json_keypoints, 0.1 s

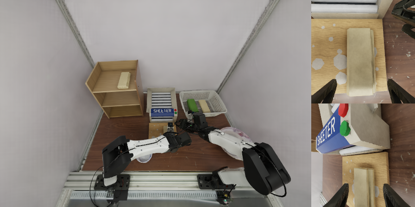R 336 -123 96, 50 58 -64, -4 -72 -69, 52. L 234 -48 84, 54 -4 -84, -3 -100 3, 87. Camera -42 39 795, 64 1 -77, 0 -100 -1
{"right": {"points": [275.3, -192.3, 172.5, 337.1, -96.4, 120.6, 334.0, -148.6, 70.8]}, "left": {"points": [169.1, -43.7, 185.2, 232.3, -101.6, 85.5, 235.3, 5.4, 82.8]}}

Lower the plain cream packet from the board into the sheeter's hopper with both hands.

{"right": {"points": [275.3, -192.1, 172.6, 337.1, -96.5, 120.6, 333.9, -148.2, 71.1]}, "left": {"points": [169.0, -43.5, 181.8, 231.5, -98.1, 79.8, 234.5, 9.5, 80.8]}}
